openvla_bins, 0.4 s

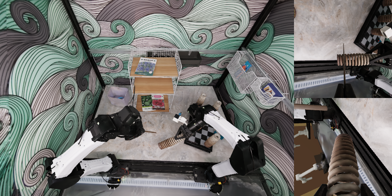R 178 232 700, -74 64 20, 47 28 83, 43. L -23 171 618, 53 30 79, 80 -50 -34, 3. Camera 897, -2 -62 -79

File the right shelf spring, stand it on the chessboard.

130 131 135 150 125 111 61 114 104 153 141 108 130 0
